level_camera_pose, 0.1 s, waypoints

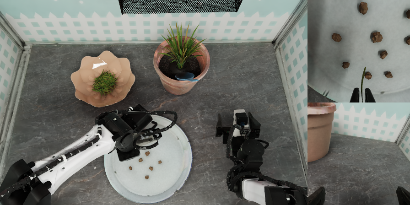R 276 808 302, 4 22 98, 98 -17 0, 94. L -93 839 197, 3 100 3, 30 2 -95, 5. Camera 916, -1 91 40, 100 1 0
R569702325504522598598483500094 L477710299503600503530502405005

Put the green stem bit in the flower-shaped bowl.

L471702313505599515538511408000
